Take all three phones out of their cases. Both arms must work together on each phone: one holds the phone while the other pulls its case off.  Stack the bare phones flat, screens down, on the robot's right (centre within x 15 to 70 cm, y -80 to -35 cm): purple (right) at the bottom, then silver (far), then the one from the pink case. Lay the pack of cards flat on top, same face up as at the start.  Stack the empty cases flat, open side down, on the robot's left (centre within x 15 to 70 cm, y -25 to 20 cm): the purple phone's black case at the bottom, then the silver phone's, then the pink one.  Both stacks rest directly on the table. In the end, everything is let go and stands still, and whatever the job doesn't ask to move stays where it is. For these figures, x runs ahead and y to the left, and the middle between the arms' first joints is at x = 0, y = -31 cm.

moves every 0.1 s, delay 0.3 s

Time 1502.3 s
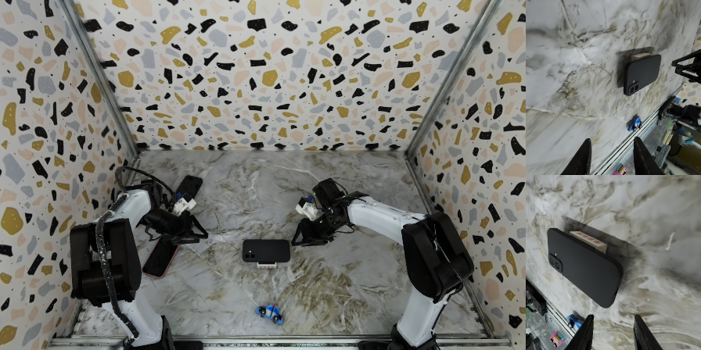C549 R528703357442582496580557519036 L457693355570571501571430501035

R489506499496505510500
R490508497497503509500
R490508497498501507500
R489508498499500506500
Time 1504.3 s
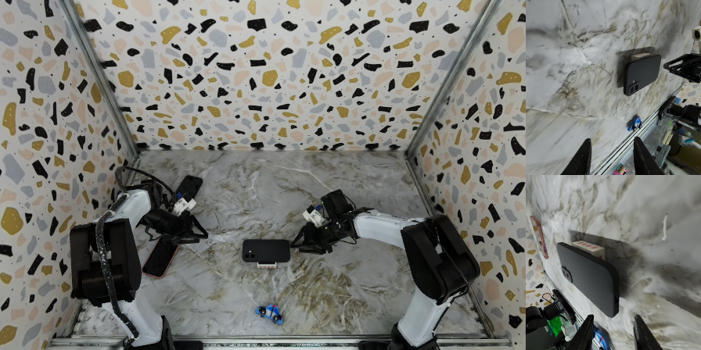C549 R527707356430571500571570498036 L457693355570571501571430501035

L510506500
L520512501
L529516501
L530516505
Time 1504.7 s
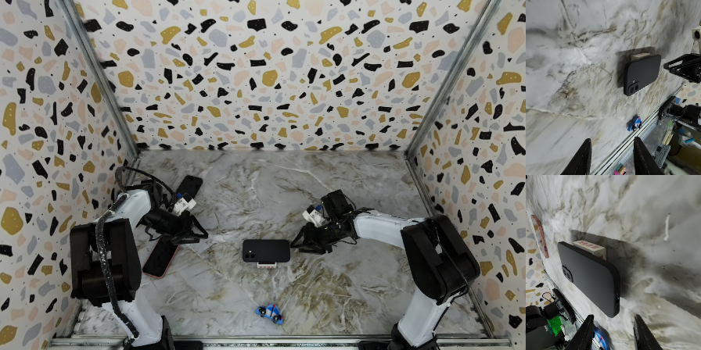C549 R527707356429571500571571499036 L457693355570571501571430501035

L529515508502498500500
L529515510503497499500
L527514510503497499500
L524512510503497499500
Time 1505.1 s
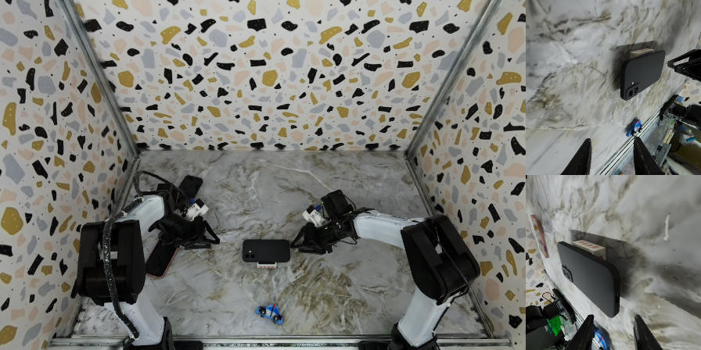C549 R527707356429571500571571499036 L466698353570571497571430501035

L519510511503497500500
L512506511503497500500
L510507509502497500500
L508508507
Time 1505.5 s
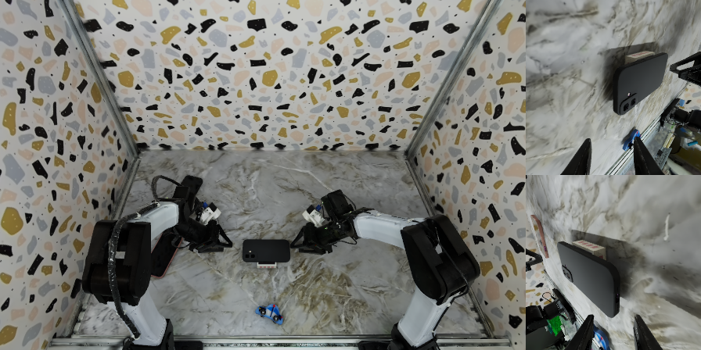C549 R527707356429571500571571499036 L475703353570571497571430501035

L509509505
L508509505
L507509506
L507510505
